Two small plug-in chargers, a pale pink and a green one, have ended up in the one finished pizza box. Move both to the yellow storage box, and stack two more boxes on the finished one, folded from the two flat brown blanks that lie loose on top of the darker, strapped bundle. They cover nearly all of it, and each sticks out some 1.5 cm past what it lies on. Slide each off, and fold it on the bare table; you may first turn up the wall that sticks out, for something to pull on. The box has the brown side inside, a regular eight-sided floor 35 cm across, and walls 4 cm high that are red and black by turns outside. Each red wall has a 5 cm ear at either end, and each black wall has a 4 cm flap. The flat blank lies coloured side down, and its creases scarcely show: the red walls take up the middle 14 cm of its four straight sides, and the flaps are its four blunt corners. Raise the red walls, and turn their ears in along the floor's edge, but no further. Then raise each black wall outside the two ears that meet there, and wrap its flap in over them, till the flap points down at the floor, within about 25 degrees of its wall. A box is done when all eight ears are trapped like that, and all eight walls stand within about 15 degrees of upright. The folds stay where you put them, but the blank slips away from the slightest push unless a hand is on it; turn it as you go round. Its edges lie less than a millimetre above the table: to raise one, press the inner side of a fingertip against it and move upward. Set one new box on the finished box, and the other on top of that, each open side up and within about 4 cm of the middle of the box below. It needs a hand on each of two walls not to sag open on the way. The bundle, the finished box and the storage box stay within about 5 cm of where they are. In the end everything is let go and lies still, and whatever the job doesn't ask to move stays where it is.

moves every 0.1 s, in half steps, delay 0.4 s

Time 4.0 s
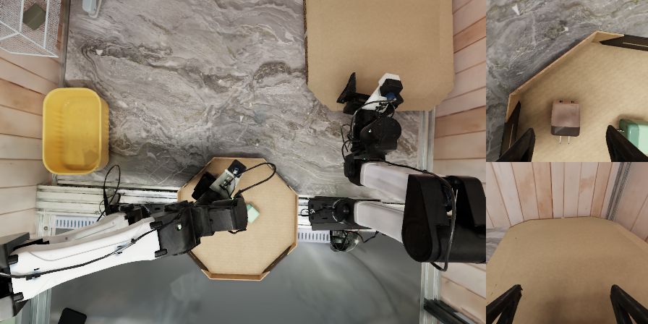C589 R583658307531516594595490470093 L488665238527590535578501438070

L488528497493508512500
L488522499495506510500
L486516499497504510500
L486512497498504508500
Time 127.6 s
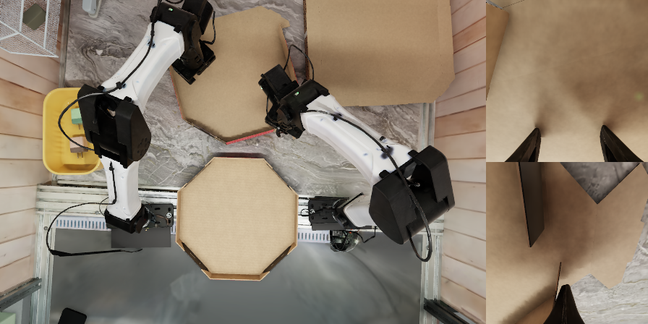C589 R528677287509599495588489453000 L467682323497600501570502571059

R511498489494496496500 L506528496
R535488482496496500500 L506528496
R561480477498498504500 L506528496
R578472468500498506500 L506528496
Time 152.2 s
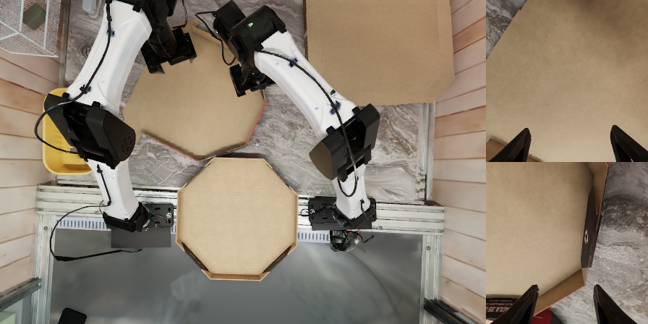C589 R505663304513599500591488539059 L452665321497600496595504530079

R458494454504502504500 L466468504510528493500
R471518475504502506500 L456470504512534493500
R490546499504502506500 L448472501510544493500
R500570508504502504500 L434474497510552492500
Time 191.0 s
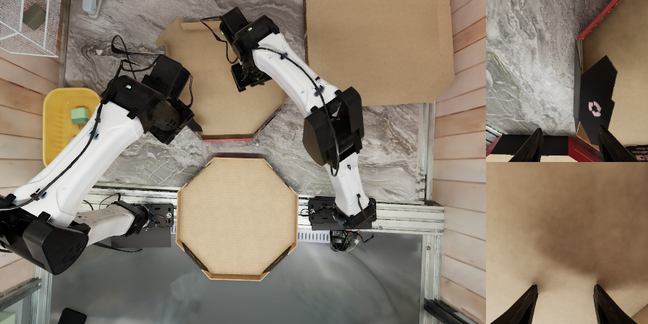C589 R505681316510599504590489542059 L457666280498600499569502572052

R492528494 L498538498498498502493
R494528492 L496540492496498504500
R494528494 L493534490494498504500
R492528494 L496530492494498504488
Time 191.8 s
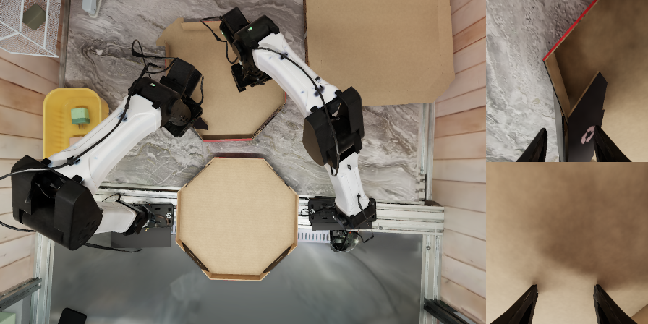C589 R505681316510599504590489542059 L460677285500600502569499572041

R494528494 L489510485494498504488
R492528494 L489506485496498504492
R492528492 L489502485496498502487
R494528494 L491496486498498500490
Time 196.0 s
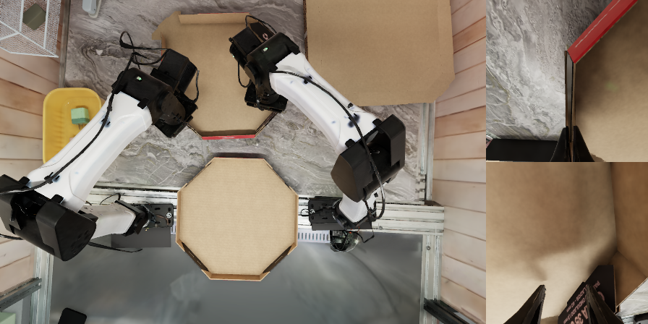C589 R516667294515598490595483475044 L459665282498600498571503570005

R511510483502532500500 L499502516506488500495
R513510481498528498500 L503502516506490498495
R517510475496524496500 L505502514504490496495
R521514471494522494500 L505502512504492496495
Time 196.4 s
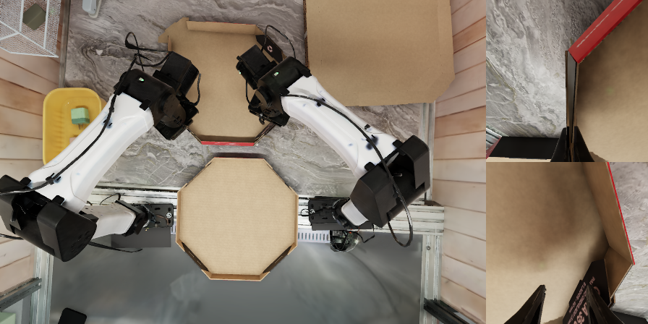C589 R517669290509599495589489456044 L459665280496600496573505568005

R522516469492520492500 L505502512504492496495
R526516465490518491500 L505502510504494496495
R528518463488516491500 L502502508502496498495
R530520458485514489500 L502502508
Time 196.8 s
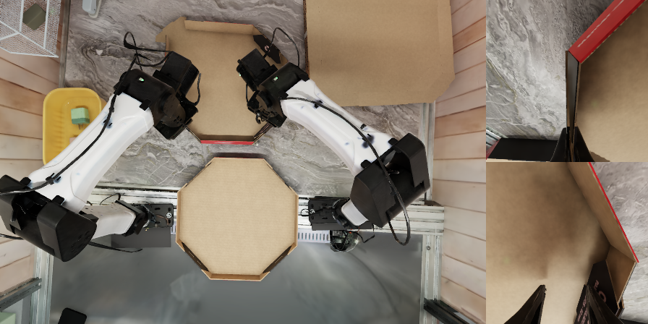C589 R516672292506600498584494446044 L459665281496600498572505570005

R532520456485514489500 L502502506
R534520454483512487500 L502502504
R534518454483510487500
R536516452483506487500 L504500500
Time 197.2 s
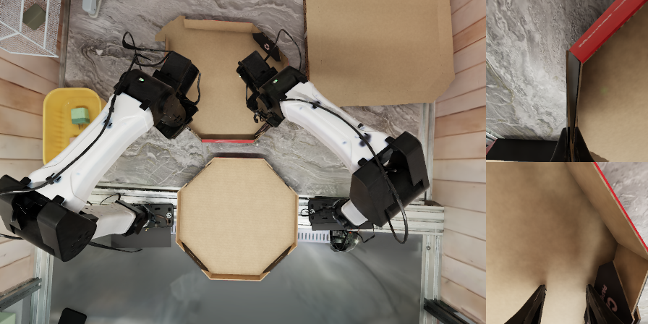C589 R515674293503600500580497440043 L459665282496600499570504571005

R536516452481504487500 L504500500
R536514452481504485500 L504500500
R536514452481504485500 L504498498
R536514452481504485500 L504498498
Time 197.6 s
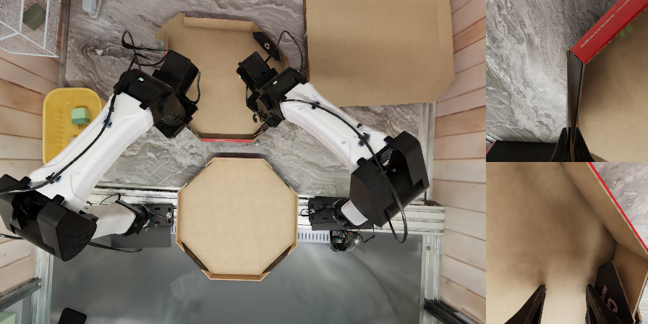C589 R515675293503600500578498438043 L459665282496600499570504571006

R536514452481504485500 L504498498
R536514452481504485500 L504498498
R536514452481504485500 L504498498
R536514452481504485500 L504498498
R536514452481504485500 L504498498
R536514452481504485500 L504498498
R536514452481504485500
R500500500500500500500 L500500500
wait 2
R506500492
R509500486 L504500496
R509500486494502498500 L504500496
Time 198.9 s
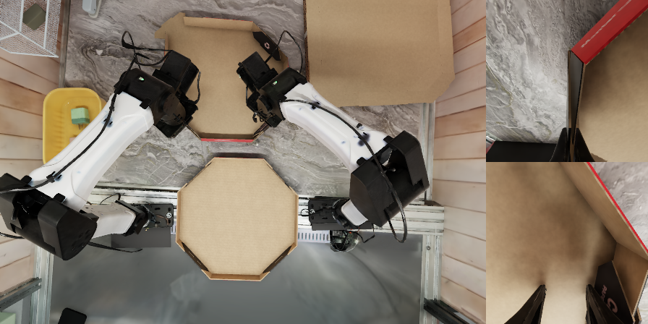C589 R515675294503600502578499438043 L458666283496600499569503572006

R509500486494500498500 L504500496
R507470488 L504520496500506500495
R503440490 L506538496500508500495
R502422492 L506550496500508500495
R507412488490502493500 L498562494500510506495
R515416483485504487500 L487566485497512512495
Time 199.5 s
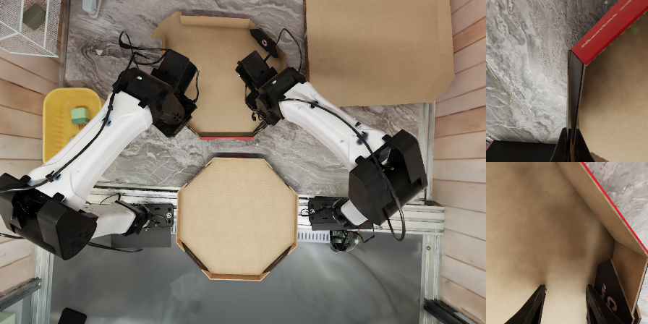C589 R514675295502600503578500438043 L458666283496600499568503573006

R519426481483506485500 L477564475493514516495
R521454475487504489500 L472552467491516518495
R521474475496504494500 L470542465489518521495
R515482483 L468534462489522521495
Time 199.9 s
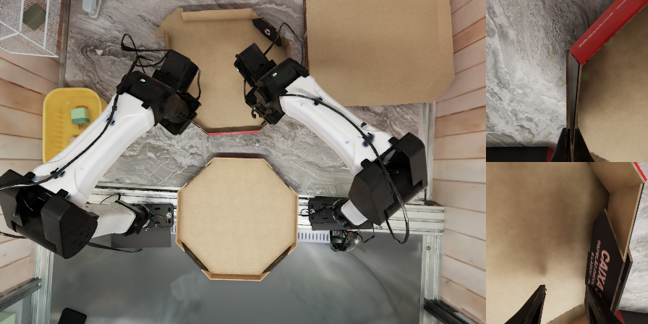C589 R515667293505600495578493438043 L463670286505600504565494576005

R508482494510502503500 L468534458487522523495
R500470504514502507500 L466534456485522523495
R495462510519502511500 L464534454485522523495
R495462510521502511500 L464534454485522523495
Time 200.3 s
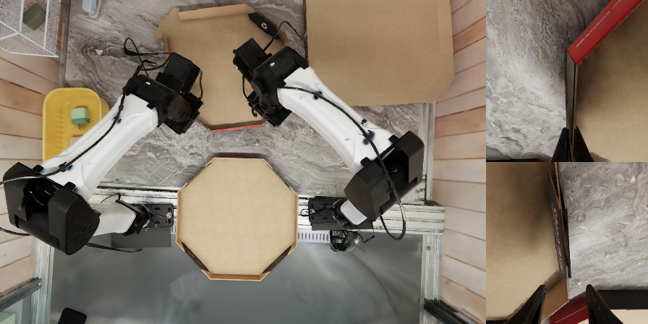C589 R519666288514598483576479439043 L464673288507600506563491577005

R496464508519500511500 L464536454485522525495
R495464512518500509500 L466530460487522523495
R491462518520502509500 L471518471491518520495
R487462525521502511500 L477510477493518516495
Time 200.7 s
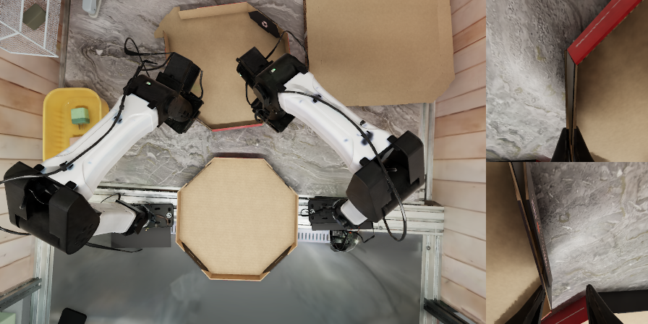C589 R521668285514597482576477439043 L464674287507600506563491577005

R487460527521502511500 L477510477493518514495
R485460527521500511500 L479510475493516514495
R483460527521500511500 L481508475493514512495
R485464527520500509500 L485508479493512510495
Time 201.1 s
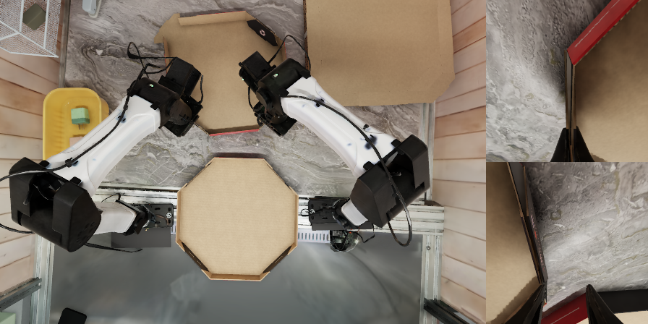C589 R522668283515597481575476439043 L462676286503600503565496576005

R489476523514500505500 L491504486494508506495
R493488516510500503500 L496502492498506504495
R495496510 L498502496
R498498506
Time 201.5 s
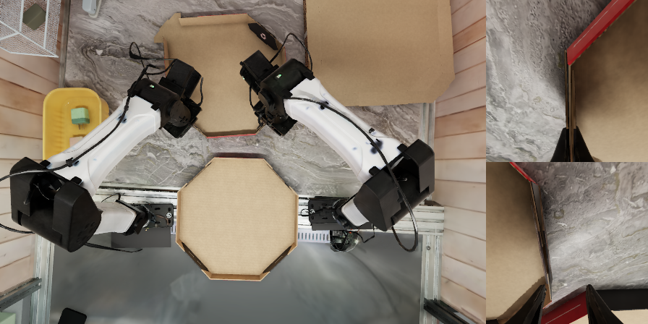C589 R521665284511598485576482438043 L460677284499600501568500573005

hold
hold
hold
L500500500500498500525
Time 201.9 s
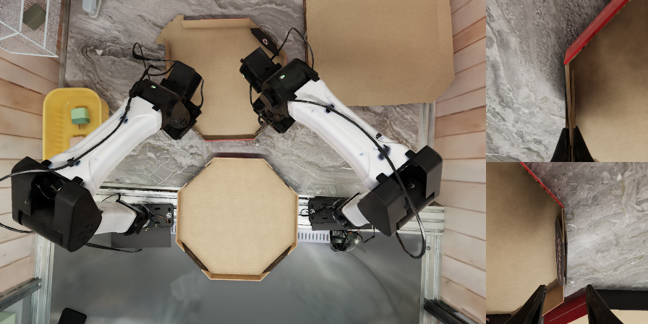C589 R520663286510599490576486437043 L459677283497600500570502571005

L500500500500498500525
L500500500500498498520
L504500502
L506498502
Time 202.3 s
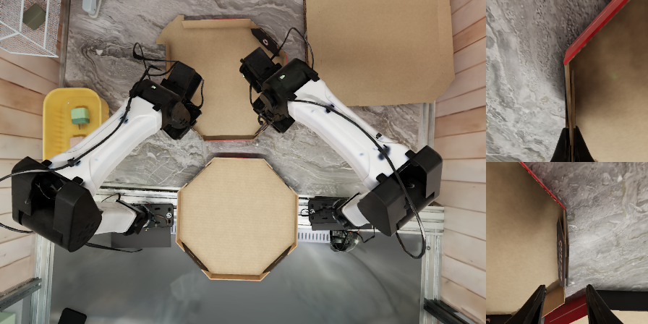C589 R520663286510599490576486437043 L459677283497600500570502571009

L506498504
L506498504
R500522494 L506478504
R499540490 L506462504
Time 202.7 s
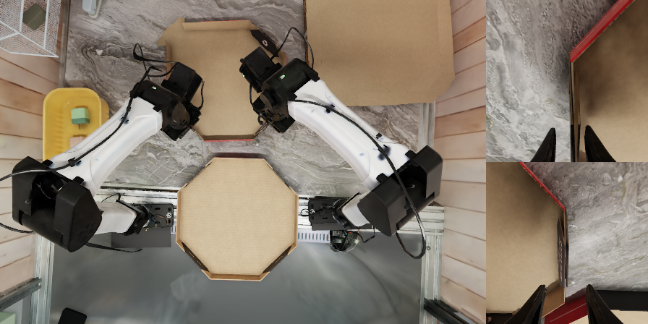C589 R520663286510599490576486437043 L458678282495600500571503571029

R501554486 L506448504
R503548486 L506450508
R500542492 L504450504
R498538496 L502452502
R502540494 L502452502
R504542492 L504452506
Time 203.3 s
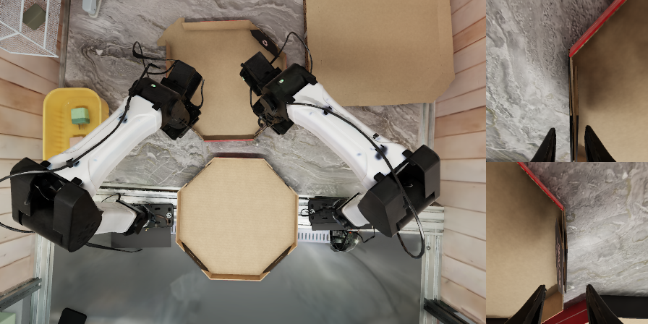C589 R521668285510599490577486437044 L459675282496600499571504571029

R503542490496502496500 L504454504
R503542490494502496500 L504456504
R505544490494502496500 L504456504
R505544488494502494500 L504460504504498496500
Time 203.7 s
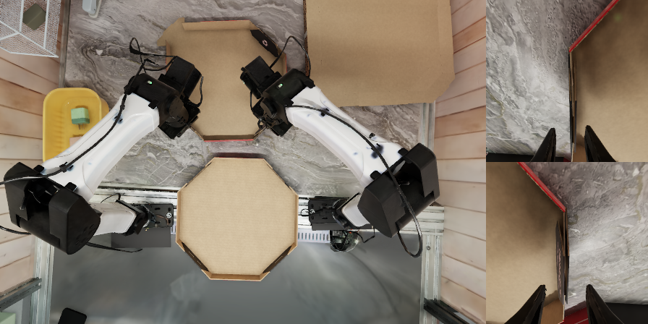C589 R520670285509599492577488437044 L459671282495600498570505571029

R507542486492502494500 L504464506504498496500
R507538488492502494500 L504470504506498496500
R509536486492502494500 L504474504506498496500
R509536486492502492500 L504474504506498496500
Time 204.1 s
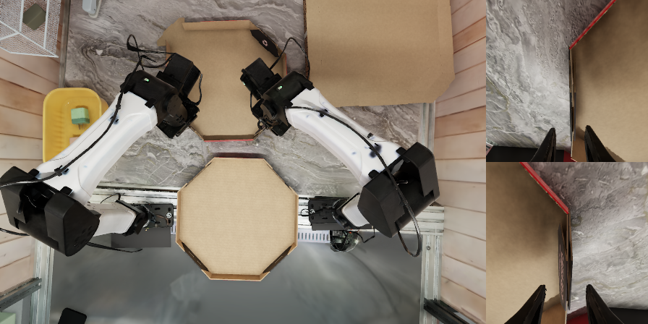C589 R520672286507599493577490437044 L459668282495600498570505571029

R509536484490502493500 L504476504506498496500
R509534486490500493500 L504478506506500496500
R509530486492500494500 L504486504
R505518490496500496500 L502494502
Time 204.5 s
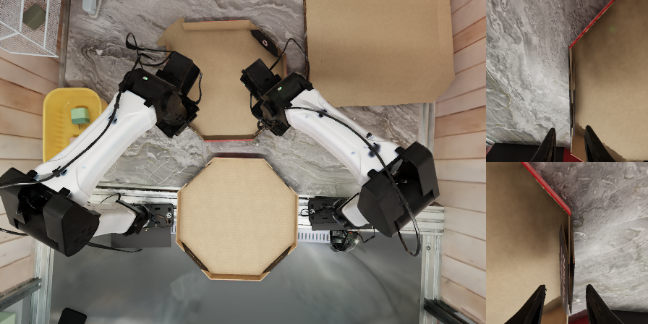C589 R519673286507600494576491436044 L459667282495600497570505571029

R502504496
hold
hold
hold
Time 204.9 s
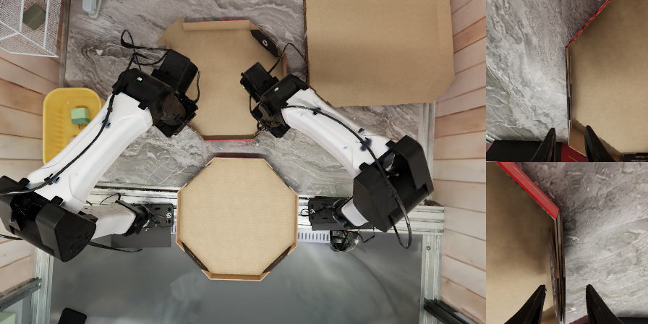C589 R521677284511599490576485437044 L459664283497600500570502571029

hold
R498496500
R498494500
R500496500
R500496502
R500496502
R500496502
R500496502
R500496502
R500496502
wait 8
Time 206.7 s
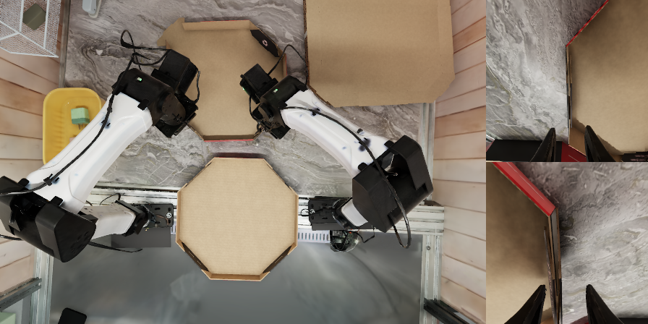C589 R520677284510599490576485437044 L459664283497600500570502571029

R500500502500500500460
R500500500500500500460
R500500500500500500477
R504504496498500498495
R506504496498500498495
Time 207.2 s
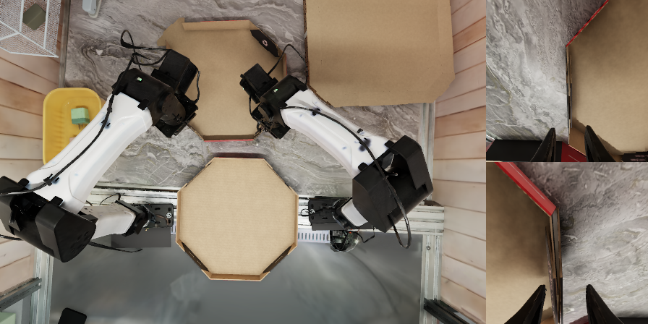C589 R520677284510599490576486437023 L459664283497600500570502571029

R504504496498500498495
R504490496
R504476496
R517476513498486500495
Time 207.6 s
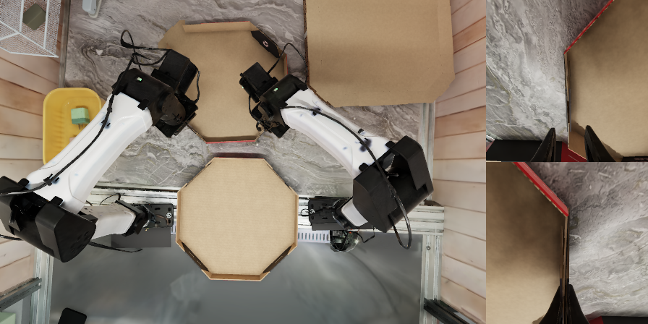C589 R520676285510599491576487436005 L459664283497600500570502571029

R528478535500470500495
R537484552502458502495
R539488562502450502495
R533494564502446502495
R527500565500442502495
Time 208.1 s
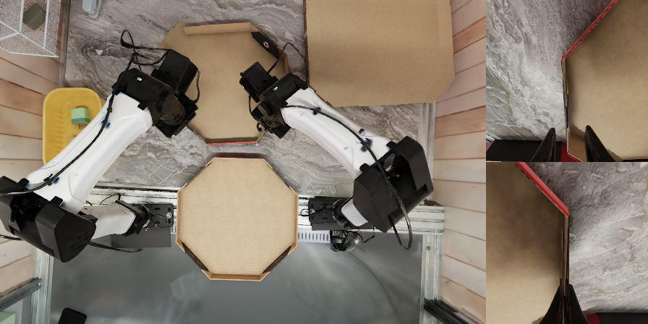C589 R522674285511599489578484440005 L459664283497600500570502571029

R523504565500440502495
R521504565500440500495
R515502567500440500495
R511502564498442500495
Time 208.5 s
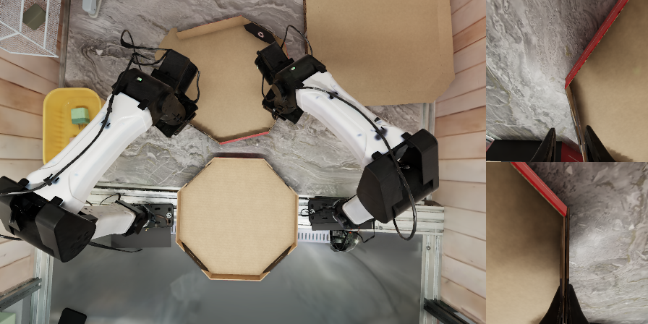C589 R528673295512599492589486457005 L459664283497600500570502571029

R506502548498454502495
R506504538498460502495
R504504532498466500495
R502504534498470502495
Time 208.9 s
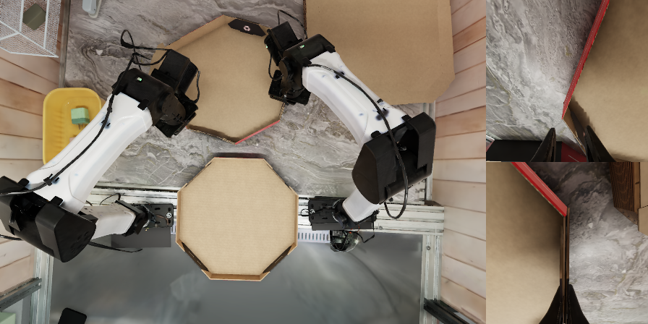C589 R531673305514599496597486481005 L459664283497600500570502571029

R500504532498474502495
R501504524498478502495
R501510516498484502495
R499514510498490502495
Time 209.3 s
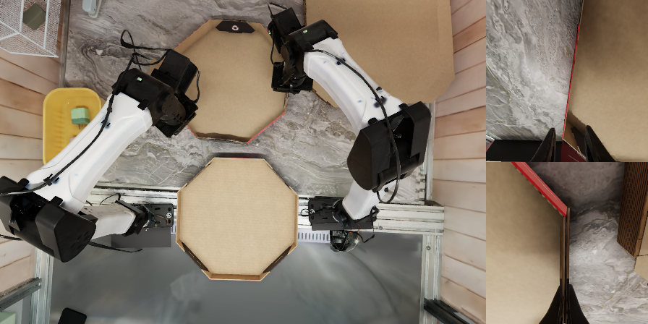C589 R531673311514599498599486497005 L459664283497600500570502571029

R498520506498494502495
R498526506
R498524508
R498522506
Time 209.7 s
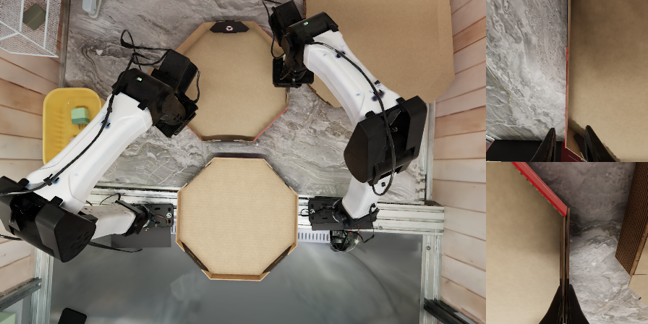C589 R532673313514599499599486505005 L459664283497600500570502571029

R498520506
R498518504
R498518504
R498518504
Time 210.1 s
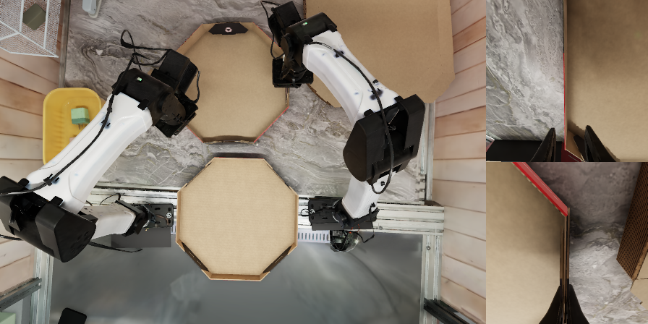C589 R531674313514599499599486506005 L459664283497600500570502571029

R500516504
R498510502
hold
hold
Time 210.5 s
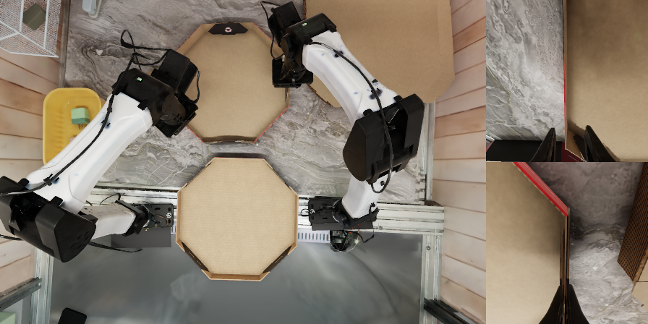C589 R531675313514599499599486506005 L459664283497600500570502571029

hold
hold
R500500500500500500525
R500500500500500500525
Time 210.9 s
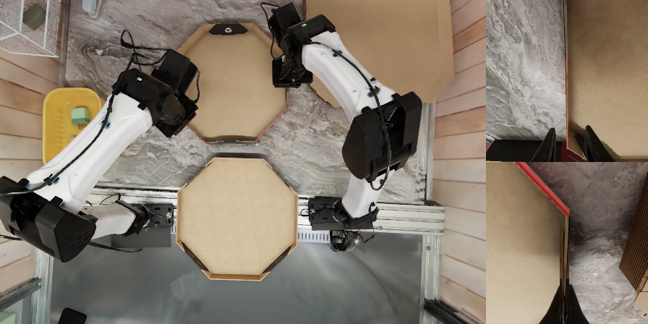C589 R532676314514599499599486507005 L459664283497600500570502571029

R500500500500500500519
hold
hold
hold
R500474500 L480502509498514500470
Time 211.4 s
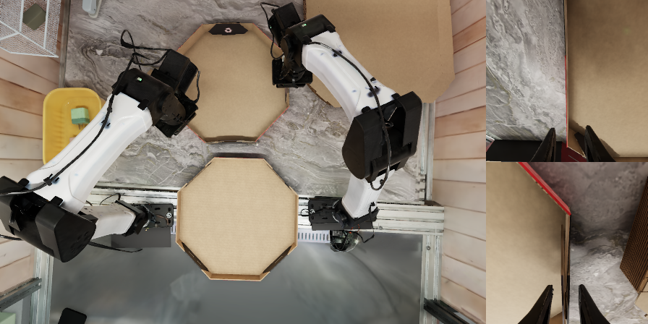C589 R531676314514599499599486507029 L459664283497600500570502571029

R500448500 L461502518498530500470
R500424500 L445504525498544500487
R498404504502500502500 L437504527498552500500
R472426491502500502531 L447506523500552500500
R445452477502500502531 L457506518500550500500
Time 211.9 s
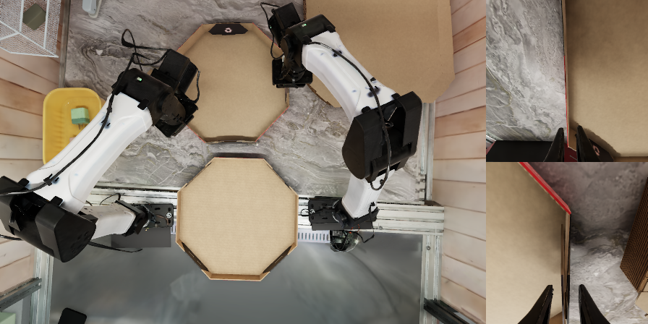C589 R532675313514599498599486507029 L457664283497600500574502567000

R424474468500502502517 L461506518500546500500
R428480472 L473506511498534500500
R425484480 L471506512498532500500
R425492482 L471504514500534500500
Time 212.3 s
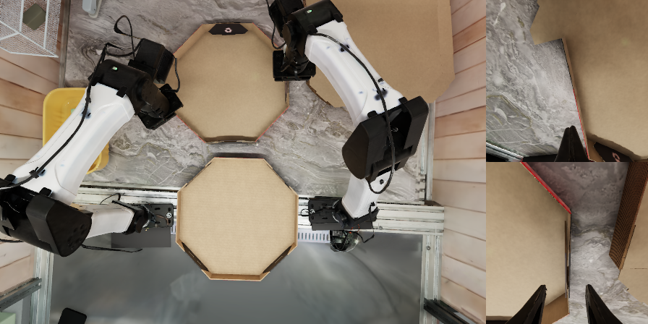C589 R530666315514599499599487506059 L448665288497600501586502550000

R417496480 L465502520500536500500
R431494481 L473502517500528500500
R455520486 L473502519502528500500
R484546495 L471498520502530498500
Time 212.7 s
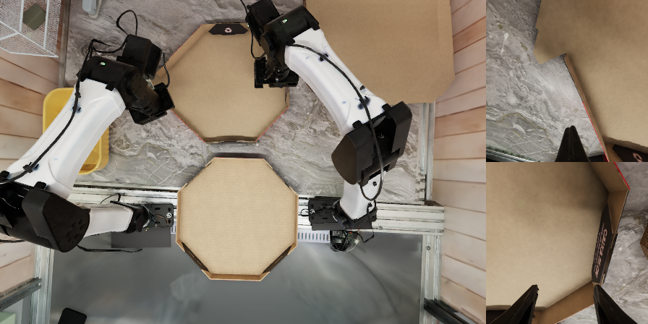C589 R518666310512599499599488508059 L443665289497600500593503536000

R496566500502504502500 L467496524504532498500
R496564504 L471496523504528498500
R491546510506502506500 L487514517502526498500
R487526517508502506500 L497526512502524498500
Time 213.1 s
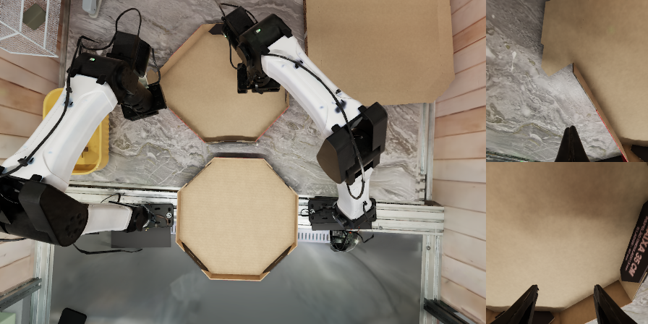C589 R509669307513599498599488508059 L438666291497600499597503523000

R489516517508502506500 L501534510502522498500
R493512512506502504500 L500536506502518500500
R494512508 L500534504502514500500
R496510506 L500528504502510500500
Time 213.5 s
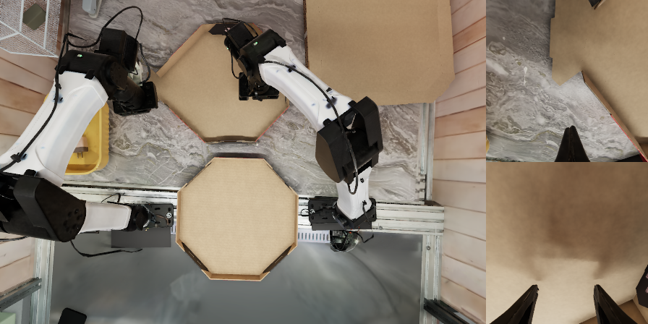C589 R510679306513599497599487508059 L434667293497600500599503510000

R496510506 L500526504502510500500
R498512504 L500526502502510500500
R498514504 L500526502500510500500
R498514504 L500522500500508500500
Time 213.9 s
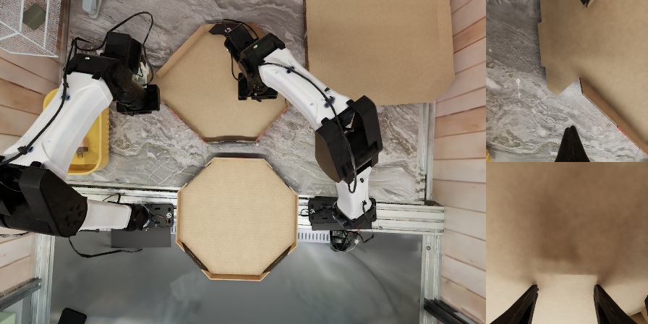C589 R509680307512599499599488508059 L434672293497600501600503503000

R498514504 L500516502
R500514502 L500512500
R500514502 L500508500
R500514502 L500508498
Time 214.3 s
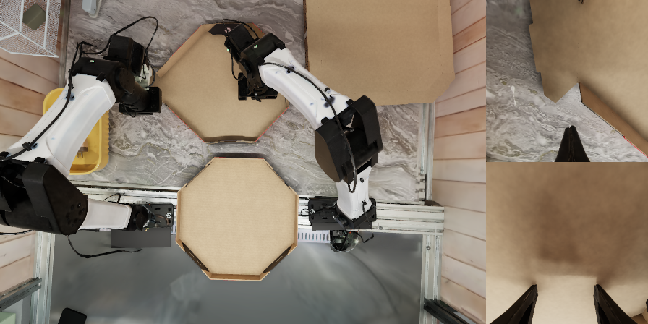C589 R509680307511599499599489508059 L434675294498600501600502498000

R500514502 L500508498
R500514502 L500508496
R500514502 L500506498
R500514502 L500504498
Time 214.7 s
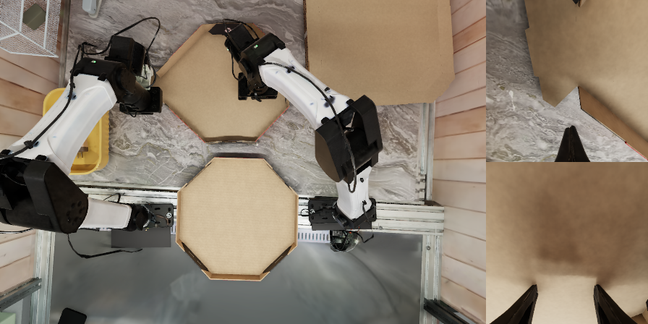C589 R509680307511599498599489508059 L434675294498600502600502497000

R500514502
R500514502
R500514502
R500514502
R500514502
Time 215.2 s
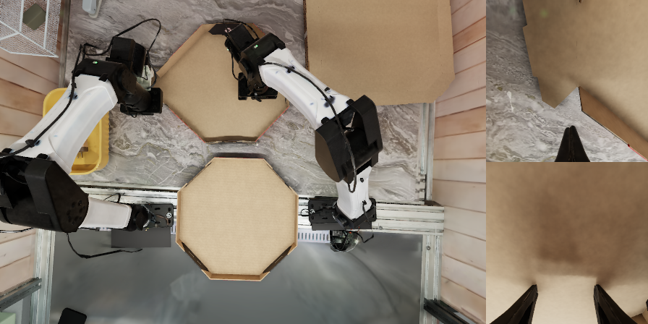C589 R509680307511599498599489508059 L434676294498600501600502497000

R498520502 L523508517
R496526500 L546516534500498500500
R494526500 L544514538
R494526500 L551500551504496498500
R496526500 L549488560506494498500
R496526500 L543482558506494498500
R496526500 L536482538
R496526500 L519484513
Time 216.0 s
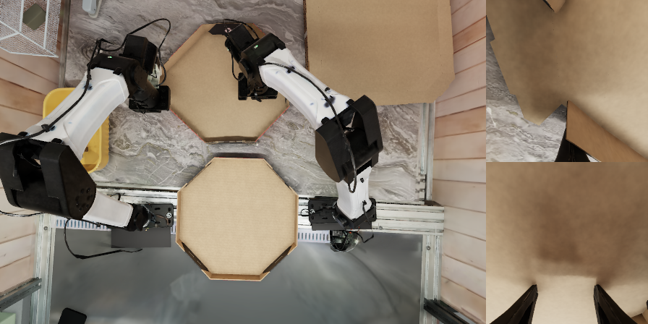C589 R509681307511599499599489508059 L439680297497600499600503496000

R496526500 L510482505
R496526500 L506486504
R496526500 L506488504
R496526500 L476486505
